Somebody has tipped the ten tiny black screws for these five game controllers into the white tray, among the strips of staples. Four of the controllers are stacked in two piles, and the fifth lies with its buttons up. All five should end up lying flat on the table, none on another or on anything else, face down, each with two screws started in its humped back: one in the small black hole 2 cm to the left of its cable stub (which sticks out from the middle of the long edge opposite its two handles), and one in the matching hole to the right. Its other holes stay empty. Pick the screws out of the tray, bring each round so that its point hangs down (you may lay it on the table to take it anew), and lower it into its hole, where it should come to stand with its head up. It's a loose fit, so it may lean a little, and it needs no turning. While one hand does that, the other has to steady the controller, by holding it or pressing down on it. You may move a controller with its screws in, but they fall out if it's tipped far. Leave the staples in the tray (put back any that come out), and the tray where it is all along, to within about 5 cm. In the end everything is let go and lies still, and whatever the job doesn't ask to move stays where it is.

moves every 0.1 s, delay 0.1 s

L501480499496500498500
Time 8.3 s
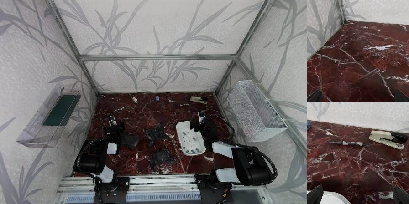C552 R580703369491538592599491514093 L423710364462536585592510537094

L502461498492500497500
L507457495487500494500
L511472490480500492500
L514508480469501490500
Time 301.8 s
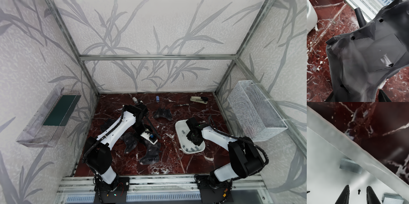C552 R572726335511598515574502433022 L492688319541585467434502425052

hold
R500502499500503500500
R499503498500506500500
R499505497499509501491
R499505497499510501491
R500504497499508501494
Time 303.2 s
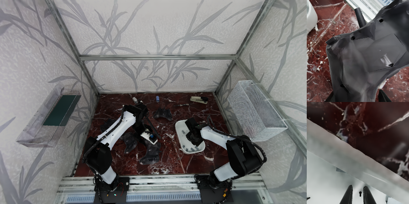C552 R572727335512598514567503425013 L492688319541585467434502425052

R500503498
R500502499
R500502499
R500502499
R500502499
R500502499
R500502499
R499502499
R499502498
R499502499
R500502499
R500502499
R499501499
R499500499
R499500499500500500488
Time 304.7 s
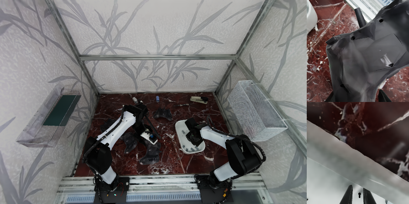C552 R572728335512598513567502425013 L492688319541585467434502425052

R500500500500500500488
R499500501
hold
hold
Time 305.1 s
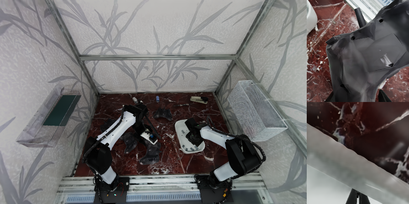C552 R572728335512598512567501425002 L492688319541585467434502425052

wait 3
R499493501
R499486501
R499487501
R499487501
R501489499
R501490498
R501490499
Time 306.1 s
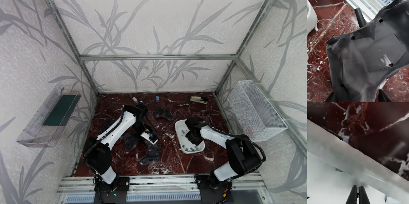C552 R571727335511599513567502425002 L492688319541585467434502425052

R501490499
R501491500
R501493500
R501497500
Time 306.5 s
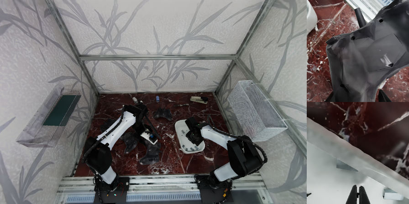C552 R571725335511599513567503425002 L492688319541585467434502425052

hold
hold
hold
hold
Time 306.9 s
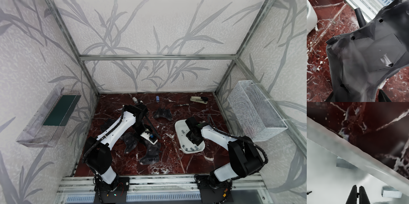C552 R571724335511599513567502425002 L492688319541585467434502425052

R500477501503497500499
R500454501506494501499
R494445498510488502499
R490450492513483502499
R487470483512480501499
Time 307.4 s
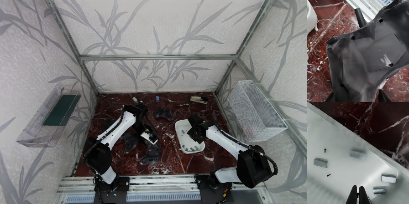C552 R570711336506597523570512430002 L492688319541585467434502425052

R487482481511479500499
R487491481511479500499
R486493485513479500499
R483493489515480501499
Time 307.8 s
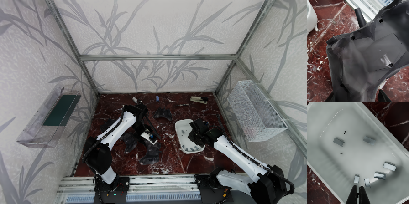C552 R565702330497593537583523449002 L492688319541585467434502425052

R481492492517480502499
R479491495518480502499
R479490496519480503499
R478489496520480503499
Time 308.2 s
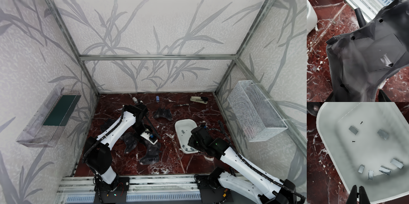C552 R560699324485586548590532471002 L492688319541585467434502425052

R477488496520480504499
R476486496520480504499
R476485497520481505499
R475485497521481505499
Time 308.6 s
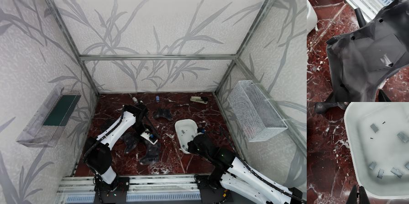C552 R554696319470576557592539497002 L492688319541585467434502425052

R475485496521481505499
R474484496521480505499
R473481496522480506499
R473481496522480506499
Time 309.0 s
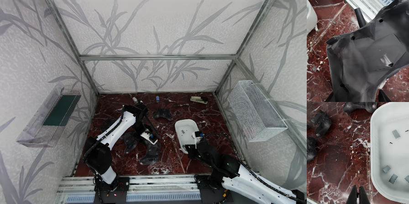C552 R548692315454564561588541523002 L492688319541585467434502425052

R472479494522480507499
R471477493522480508499
R470476492521479508499
R469476490521478509499
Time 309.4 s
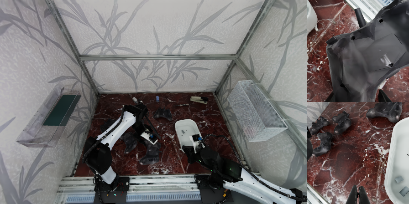C552 R543689312440552561580538547002 L492688318541585467434502425052

R469475489521478509499
R468475487522477510499
R468473485522476510499
R468471485522476511499
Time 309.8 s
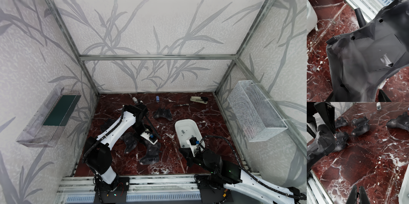C552 R537686308427541555567531567002 L492688318541585467434502425052

R468469483522475511499
R468469482523475511500
R469470482523475511500
R469473482523475511499
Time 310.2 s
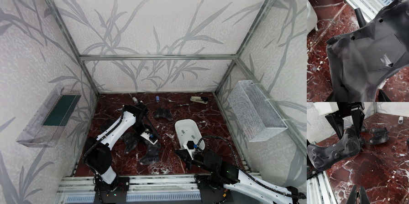C552 R530682304415529543550522584002 L492688318541585467434502425052

R470474482522476511499
R477475486518481511499
R479477490515485511499
R481479494513488511499
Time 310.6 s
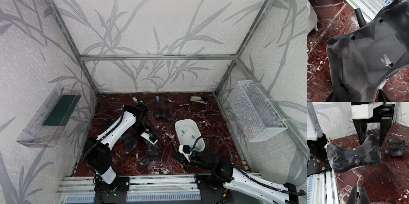C552 R522679300407521529532511594002 L492688318541585467434502425052

R482484496512490510499
R484486497511491509499
R487485497510492509499
R488483497510492510499
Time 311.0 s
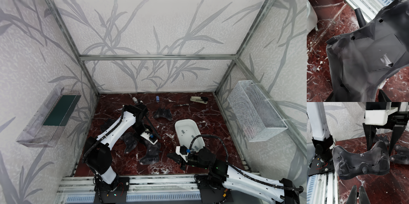C552 R518679299404518522523506597002 L492688318541585467434502425052

R488484497509493509500
R489485497509493509500
R492486497508495508500
R495485497507496508499
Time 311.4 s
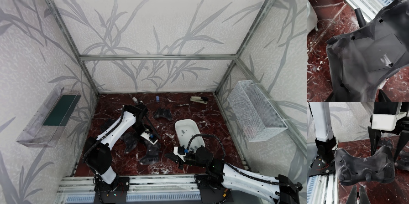C552 R515679299403516518519502598002 L492688318541585467434502425052

R498486498506497508500
R498486498505497508500
R498488498505497507499
R499490498504498506500
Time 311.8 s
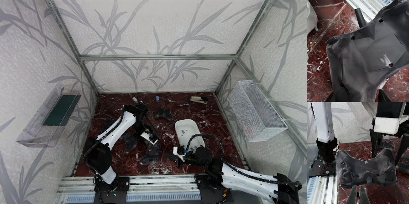C552 R514678298402514517517501599002 L492688318541585467434502425052

R499491499504498505499
R499492499503499504500
R499492500502500504500
R500495500
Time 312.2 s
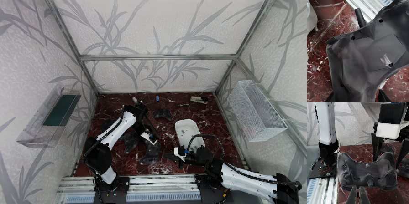C552 R514677298402510515515499599002 L492688318541585467434502425052

hold
hold
hold
hold
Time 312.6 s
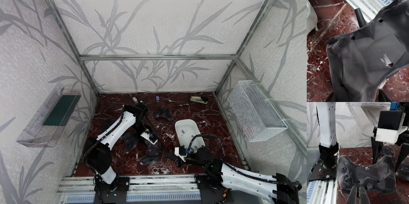C552 R514676298402508516516498599002 L492688318541585467434502425052

hold
R494492504502501503500
R488484507504502507500
R482483508504502507499
R479485507503502506499
R481485505502501505499
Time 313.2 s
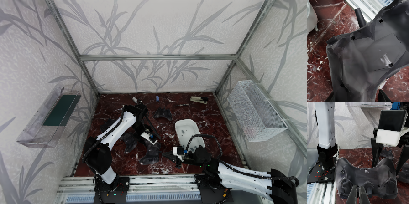C552 R510677299402508516516498599002 L492688318541585467434502425052

R484482504502501505499
R487483504502501504500
R489488503501500502499
R491490503
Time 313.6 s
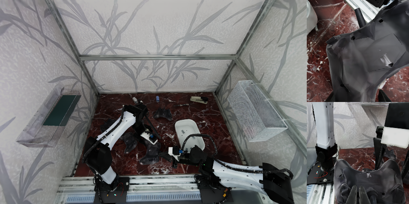C552 R506678299401508515515498599002 L492688318541585467434502425052

R492492503500501501500
R493494503
R494495503500501501499
R495496503
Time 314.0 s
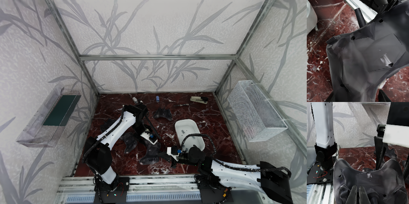C552 R505678299402509515515498599002 L492688319541585467434502425052

R496496503
R496496503
R496496502
R496496502
